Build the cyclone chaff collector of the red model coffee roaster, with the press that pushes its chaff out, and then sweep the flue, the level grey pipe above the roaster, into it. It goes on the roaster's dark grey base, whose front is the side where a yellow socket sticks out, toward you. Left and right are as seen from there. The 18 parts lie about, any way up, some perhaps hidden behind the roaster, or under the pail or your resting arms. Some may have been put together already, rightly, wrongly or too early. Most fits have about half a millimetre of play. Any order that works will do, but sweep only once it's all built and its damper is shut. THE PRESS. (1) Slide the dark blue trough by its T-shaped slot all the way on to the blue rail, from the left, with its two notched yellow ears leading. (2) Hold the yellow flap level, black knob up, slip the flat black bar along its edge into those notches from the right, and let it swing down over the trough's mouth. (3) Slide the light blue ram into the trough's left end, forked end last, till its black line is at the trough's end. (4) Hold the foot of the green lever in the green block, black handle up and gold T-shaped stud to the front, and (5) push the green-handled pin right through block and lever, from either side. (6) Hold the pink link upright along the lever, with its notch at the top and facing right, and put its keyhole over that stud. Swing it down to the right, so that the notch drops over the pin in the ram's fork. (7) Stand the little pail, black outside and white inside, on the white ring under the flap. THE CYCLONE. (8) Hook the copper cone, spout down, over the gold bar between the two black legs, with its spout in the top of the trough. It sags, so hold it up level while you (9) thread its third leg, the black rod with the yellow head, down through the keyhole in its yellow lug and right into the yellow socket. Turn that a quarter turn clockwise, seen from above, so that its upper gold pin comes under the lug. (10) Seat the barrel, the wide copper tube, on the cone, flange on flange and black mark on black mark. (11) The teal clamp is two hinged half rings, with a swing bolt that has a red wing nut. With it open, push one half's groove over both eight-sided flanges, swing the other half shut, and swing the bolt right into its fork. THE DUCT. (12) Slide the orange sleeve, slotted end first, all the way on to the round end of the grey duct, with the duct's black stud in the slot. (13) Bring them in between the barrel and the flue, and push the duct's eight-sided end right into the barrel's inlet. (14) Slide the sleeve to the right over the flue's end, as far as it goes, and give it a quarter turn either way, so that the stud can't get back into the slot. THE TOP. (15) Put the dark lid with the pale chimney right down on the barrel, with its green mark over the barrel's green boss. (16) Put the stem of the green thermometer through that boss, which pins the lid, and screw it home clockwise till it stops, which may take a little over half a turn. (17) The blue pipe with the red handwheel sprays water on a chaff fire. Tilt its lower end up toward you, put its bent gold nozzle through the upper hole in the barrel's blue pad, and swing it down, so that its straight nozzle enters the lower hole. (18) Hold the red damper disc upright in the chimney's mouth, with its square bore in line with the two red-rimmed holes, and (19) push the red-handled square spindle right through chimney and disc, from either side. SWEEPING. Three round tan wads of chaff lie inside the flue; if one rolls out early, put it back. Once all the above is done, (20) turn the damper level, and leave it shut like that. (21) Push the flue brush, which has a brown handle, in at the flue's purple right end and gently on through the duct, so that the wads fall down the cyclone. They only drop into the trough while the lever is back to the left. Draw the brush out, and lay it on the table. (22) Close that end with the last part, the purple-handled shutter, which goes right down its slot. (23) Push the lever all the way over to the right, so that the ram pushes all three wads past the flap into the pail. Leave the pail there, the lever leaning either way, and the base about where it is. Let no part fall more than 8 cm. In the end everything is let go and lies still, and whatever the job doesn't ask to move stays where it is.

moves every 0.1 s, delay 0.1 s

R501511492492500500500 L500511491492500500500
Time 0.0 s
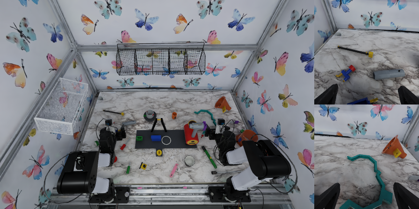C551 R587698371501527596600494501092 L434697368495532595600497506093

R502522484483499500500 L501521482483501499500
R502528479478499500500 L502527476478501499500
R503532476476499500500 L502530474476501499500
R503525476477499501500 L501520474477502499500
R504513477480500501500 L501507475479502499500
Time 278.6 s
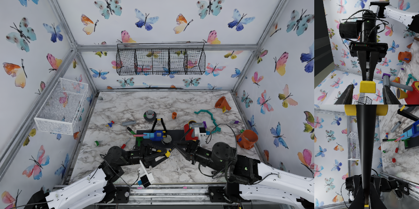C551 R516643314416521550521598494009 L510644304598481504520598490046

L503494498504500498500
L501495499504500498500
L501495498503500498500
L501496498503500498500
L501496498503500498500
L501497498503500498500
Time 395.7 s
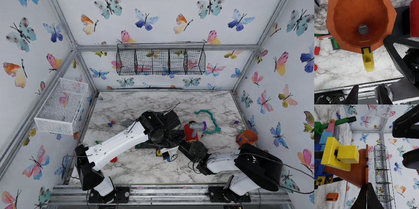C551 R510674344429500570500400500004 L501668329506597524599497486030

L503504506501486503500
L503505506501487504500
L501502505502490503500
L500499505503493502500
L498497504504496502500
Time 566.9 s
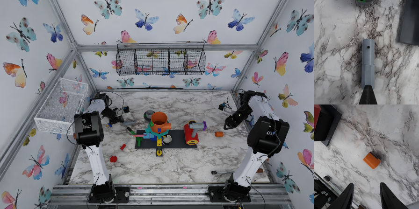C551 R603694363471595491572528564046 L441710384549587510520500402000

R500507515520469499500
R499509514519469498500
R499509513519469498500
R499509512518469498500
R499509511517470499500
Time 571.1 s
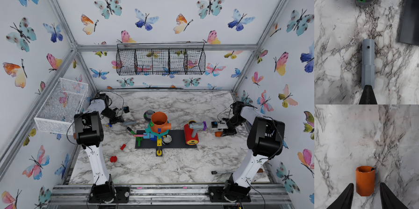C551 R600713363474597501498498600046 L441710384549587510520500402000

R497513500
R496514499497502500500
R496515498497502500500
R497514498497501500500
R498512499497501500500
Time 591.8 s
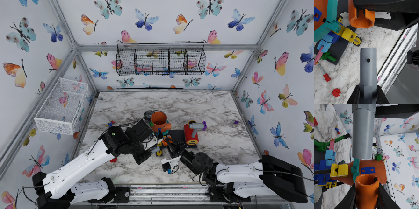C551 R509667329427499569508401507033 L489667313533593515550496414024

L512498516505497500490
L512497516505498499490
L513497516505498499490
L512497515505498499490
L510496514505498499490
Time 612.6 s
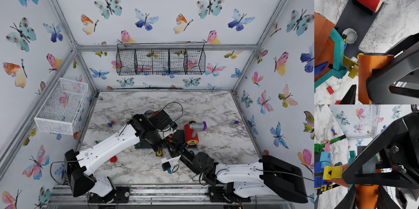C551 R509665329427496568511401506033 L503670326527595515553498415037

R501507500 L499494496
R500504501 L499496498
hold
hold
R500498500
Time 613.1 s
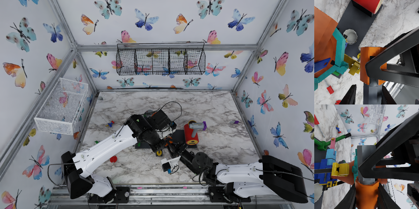C551 R510668329428500569507401507033 L503668325529594516553498415037

R500498500
R500498500
R500498500
R500498500
R500498500
R500498500
R500498500
hold
R500498500
R500498500
hold
R500498500
R500498500 L497500495498500502500
L494500488497500504500
L490491487497500504500
L487482488497499504500
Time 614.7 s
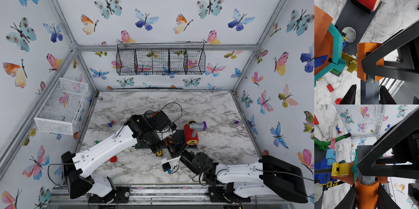C551 R510668329428500569507401507033 L502668323527595514552498414037

L490476499501498501500
L494476506504497499500
L481487512509498501500
L467494515514499503500
L462497515516500503500
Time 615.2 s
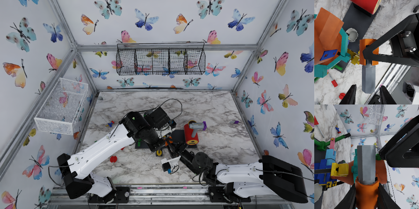C551 R510667329428499569508401507033 L499660323527595518552501414037

L457496515518502504500
L459495515520504504500
L458499516520504505500
R502509500496500495500 L457499516522505505500
R504519500492501489500 L457497517523505506500
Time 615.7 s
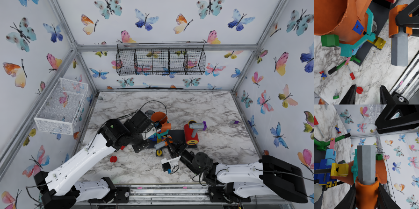C551 R510667329428499569508401507033 L482660326523590536550521416037

R505524499490501487500 L466496516521505505500
R506523500487501486500 L468495516523505506500
R507520501484502485500 L468496517525505507500
R508512501483502487500 L468498515526505509500
R509508500482503489500 L472497514526506511500
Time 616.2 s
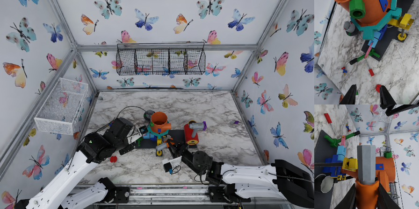C551 R512669328429515569498402520033 L465660330519578560542548423037

R511511500481503489500 L484498511521506510500
R512513499481503489500 L493501508516505509500
R514514499480502488500 L498499508514503506500
R514513497479502489500 L500499508513502505500
R515512495477502488500 L500497509514500503500
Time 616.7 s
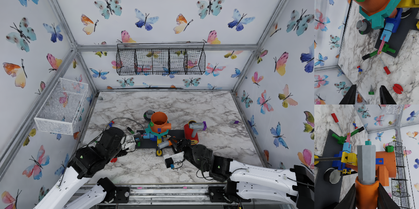C551 R515667329433531568494407537033 L460661330516568571531565431037

R517511492475501488500 L501495509514499502500
R519510491472502488500 L504495508514499502500
R521509490470502488500 L505494508514499502500
R520508488468502488500 L506494507514499501500
R520510488467502488500 L504494507514498501500
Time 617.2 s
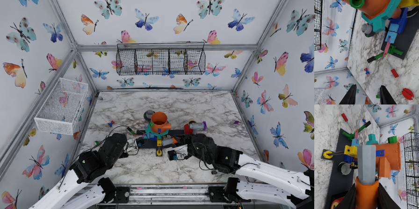C551 R520663329439552560491420560033 L462661331515559579525575439037

R519513487466502488500 L507493507514497500500
R520513486465503488500 L510493506515497499500
R520513485465503489500 L513493506514497499500
R519511484465503489500 L514494506514497497500
R520513483465502489500 L515492506514496496500
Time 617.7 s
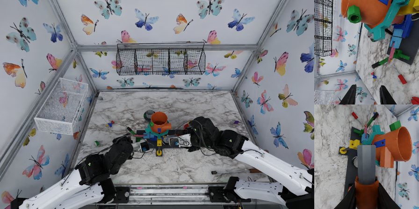C551 R525660330447573543492445583033 L467661331516549586519584449037

R520512483465502490500 L516494505514496496500
R521513482465502490500 L519493504513497496500
R520512481465502490500 L520493504513497495500
R518511482466502490500 L521488505514496492500
R517510484467502491500 L523485505515495490500
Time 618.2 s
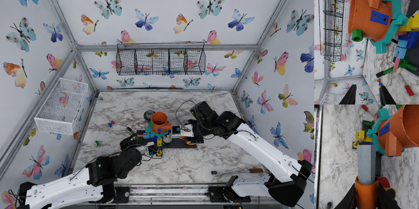C551 R530660332455587521496475597033 L475660331518537591517590460037

R514509488472502493500 L530485503516496490500
R511508491477501494500 L536486501517497491500
R508507489482499496500 L528489501513497492500
R506505490487498497500 L525492500511497494500
R507505491490498497500 L524494499510499496500
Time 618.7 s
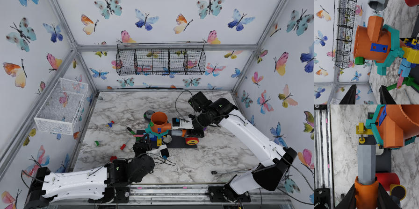C551 R533661335461592505501495600033 L489659330520522595518595474037

R506505495491498494500 L525497498510500498500
R505506497492498491500 L524501498509500500500
R505507499492498489500 L521497499508499498500
R506509498493498488500 L520494499508499497500
R506508497493498489500 L519494499508499497500
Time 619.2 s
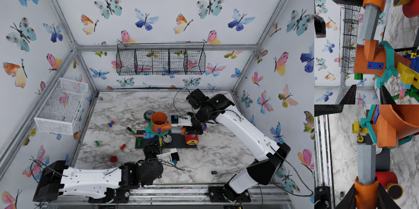C551 R532661338465594504501496600033 L500660329522514597513598483037

R504508496493498489500 L518495499508500497500
R505507493493498491500 L517498498507500498500
R506507490493498493500 L516499498507500500500
R508507487492498494500 L515501498506500501500
R507507487492498495500 L513501499506500502500
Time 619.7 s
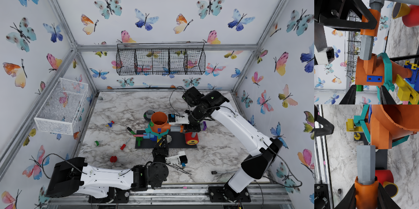C551 R531661341470595505501495600033 L509661328524507597508599491037

R507507488492498495500 L510500499505500501500
R506506488493498495500 L506498500504500500500
R505506489493498496500 L504498500503500499500
R504504491495499497500 L504499500502500499500
R503502493496499498500 L506501499502500500500
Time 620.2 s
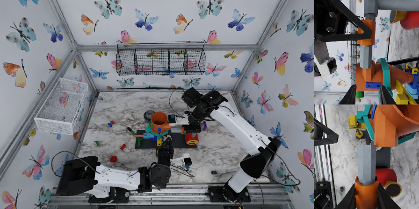C551 R533663339474596500500500600033 L514662328524503597502600496037

R501500496 L507502499502500501500
R500500498 L507500499503500500500
L505497500
L502494500501500496500
L500493501501500495500
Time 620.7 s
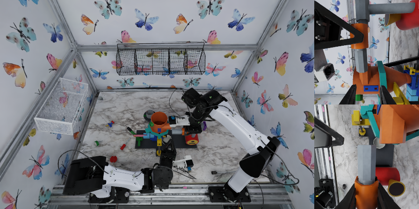C551 R533663338475597498500502600033 L516665328525503597496600498037

L500493501500500495500
L500493500500500495500
L500493500500500495500
L500494500500500495500
L499495500500500496500
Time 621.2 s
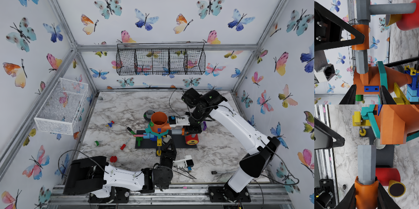C551 R533663338474597498499502600033 L516664328525502597497600499037

L499495500500500496500
L499496500
L499497500
L499498500
hold
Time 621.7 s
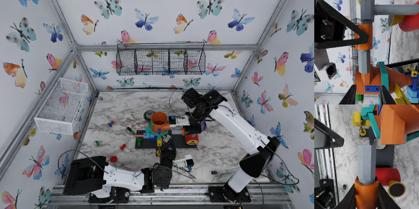C551 R533663338474597498499502600033 L516663328525501597500600499037

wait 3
R500501502
R501501505501500500500
R501501506
R500501506
R500501507
R501500507
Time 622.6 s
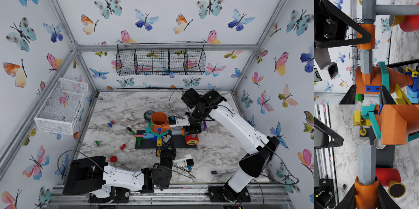C551 R533663338475597497499503600033 L516663328525501597501600499037

R501499507
R500498506
R499498506
R499498505
R499497505
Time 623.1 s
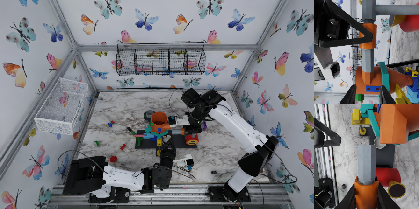C551 R533664338475597497499503600033 L516663328525501597501600499037

R500497505
R500497505
R499497505
R499497504
R499497503
R500498502
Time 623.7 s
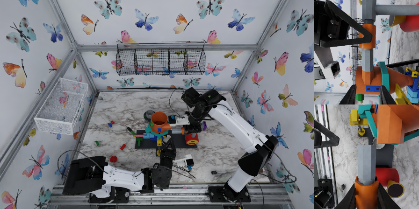C551 R533664339475597498499502600033 L516663328525501597501600499037

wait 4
R500501501
R500501501
R500501502
R500500503500501500500
R500500504
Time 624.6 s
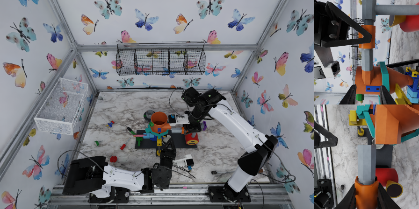C551 R533664340475597498499502600033 L516663328525501597501600499037

R500500503
R501500503
R500500503
R500500503
R500501502
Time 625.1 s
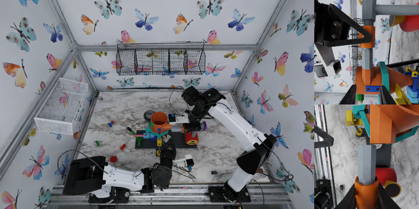C551 R533664342474597498500502600033 L516663328525501597501600499037

R500501503
R500501506
R500501508
R500502508
R500501506
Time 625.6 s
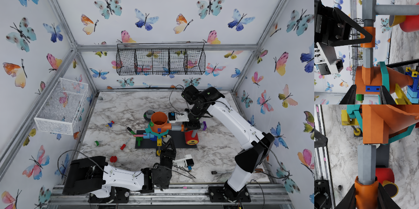C551 R533664345475597499500501600033 L516663328525501597501600499037

R500501505
R500500504
R500501503
hold
hold
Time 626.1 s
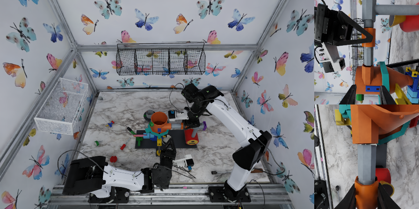C551 R533665347474597499500501600033 L516663328525501597501600499037

R500500498
R500499498
R500499498
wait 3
R500500498499501500500
R501500497498501500500
R501500497
R501500497
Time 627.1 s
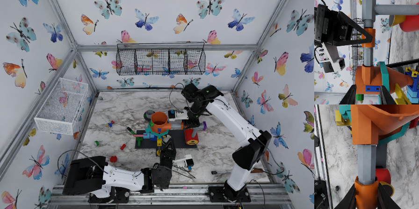C551 R533665347474597499500501600033 L516663328525501597501600499037

hold
hold
hold
hold
hold
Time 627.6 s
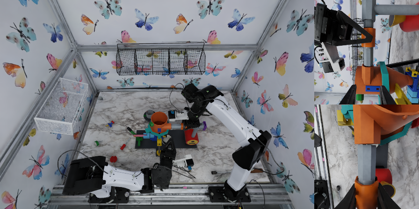C551 R533665346474597498500502600033 L516663328525501597501600499037

hold
R499500501
R498500501501500501500
R497500501
R496501500
R496501500
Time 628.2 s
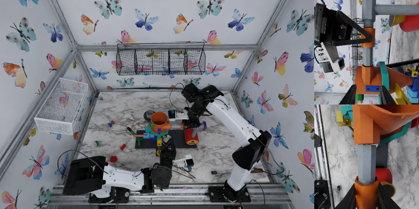C551 R533664346474596498501503600033 L516663328525501597501600499037

R497501500
R497501500
R497501500
R497501500
R498501500
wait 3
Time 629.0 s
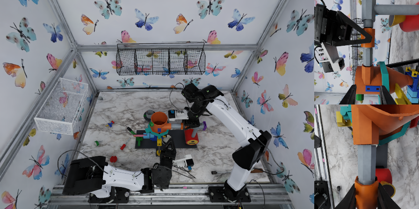C551 R533664347474596498501502600033 L516663328525501597500600499037

hold
hold
hold
hold
hold
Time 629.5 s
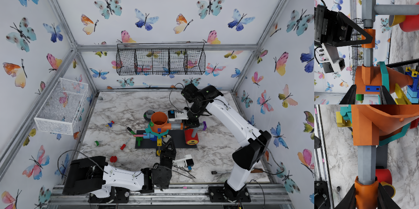C551 R533665347474596498501502600033 L516663328525501597500600499037

hold
R499499499
R498499500
R498499500
R497499500
R497499501
R496499501
R495499502
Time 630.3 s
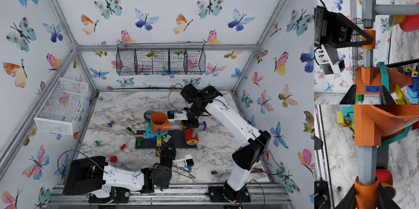C551 R532665346474596498500503600033 L516663328525501597500600499037

R494499502
R494499503
R494498503
R494499503
R493499502
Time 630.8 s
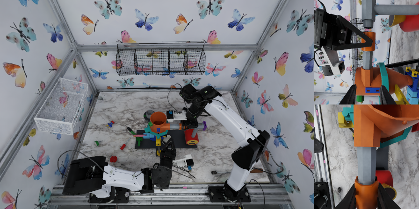C551 R531665346473596498501503600033 L516663328525501597500600499037

R494499502
R495499503
R497499503
R498499503
R499499503
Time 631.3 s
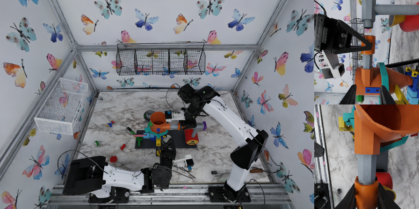C551 R529665346473596498500502600033 L516663328525501597500600499037

R499499503
R499499502
hold
hold
hold
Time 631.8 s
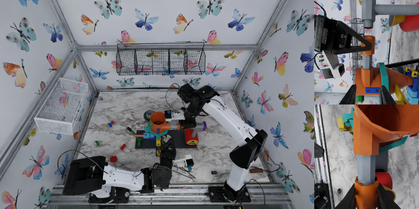C551 R529664346473596498501503600033 L516663328525501597500600499037

R501500501501499499500 L504500509500501500500
L507500517501502500500
R501500502 L508500522
R502500501502499500500 L509499523500501500500
R502501501 L511498517
R502501501 L513496514
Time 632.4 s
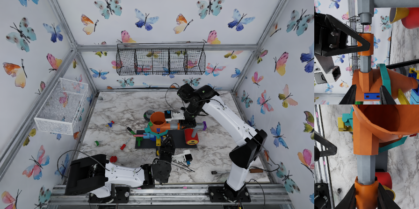C551 R529664346474596498501502600033 L515664334524502597499600499037

R502501501 L512498512
R502500502 L511500512500501499500
R503500502 L510500511
R503500501 L510499511
R502500501 L509497511
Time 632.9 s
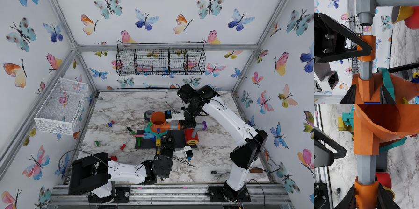C551 R529665346474596499500501600033 L517664338524502597498600498037

L508497510
L508497508
L508498505
L508498504
L508498503
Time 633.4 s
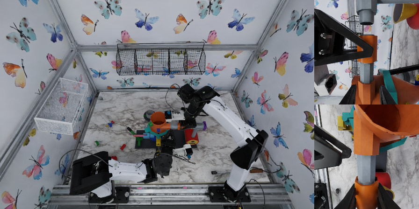C551 R529665346474596499499501600033 L517663340524502597499600498037

L508498503
L508498503
L506498503
L503499502
hold
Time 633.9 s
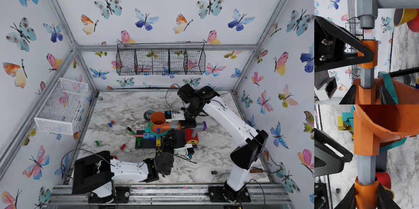C551 R529665346474596499499501600033 L518663341525502597499600499037

hold
hold
hold
hold
L501499502
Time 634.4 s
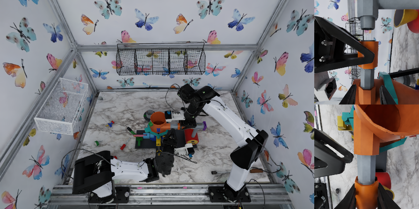C551 R529665346474596499499501600033 L519663341525502597500600498037

L503499505501501501500
L504499507
L504499505501502502500
L503499505
L503498506
L502498508501500501500
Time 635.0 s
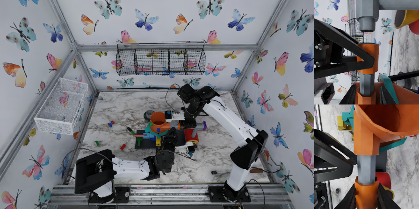C551 R529665346474596499499501600033 L520663343526502597499600498037

L502499506
L502499506
L502499506
L502498508
L502499506
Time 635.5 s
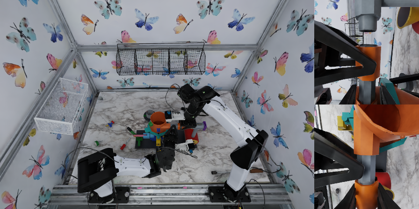C551 R529665346474596499499501600033 L520663347525502597500600499037

L502499504
L501499503501500502500
L501499502
hold
hold
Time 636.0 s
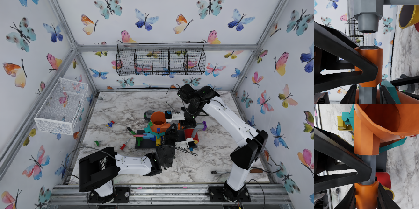C551 R529665346474596499499501600033 L521663348525502597499600499037

hold
hold
L500499500500500501476
L500499500500500500476
L500500500500500500487
